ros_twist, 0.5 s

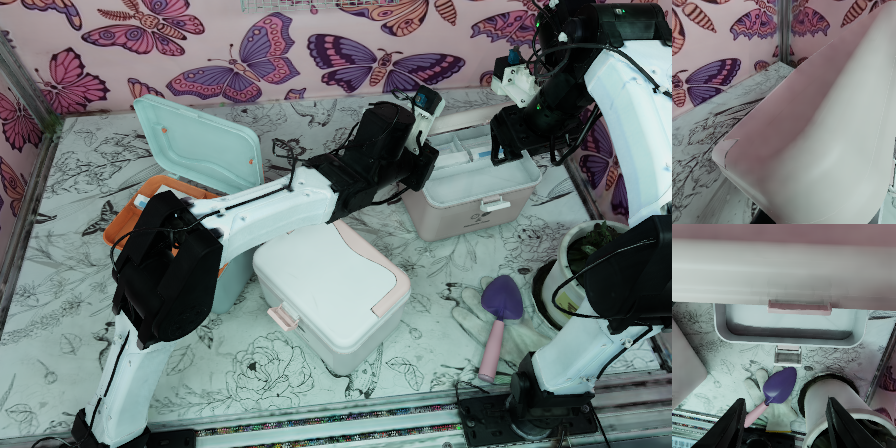R 322 -311 252, 22 6 -97, 21 -98 -1, 56. L 404 -201 192, 62 -67 -42, -73 -68 0, 0. Camera -128 5 782, 55 -6 -83, -10 -99 0

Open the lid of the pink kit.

right_twist: {linear: {x: 0.001, y: 0.000, z: 0.000}, angular: {x: 0.00, y: 0.00, z: 0.00}}
right_gripper: {position: 0.056}
left_twist: {linear: {x: 0.090, y: 0.011, z: 0.039}, angular: {x: -0.05, y: -0.05, z: 0.12}}
left_gripper: {position: 0.000}
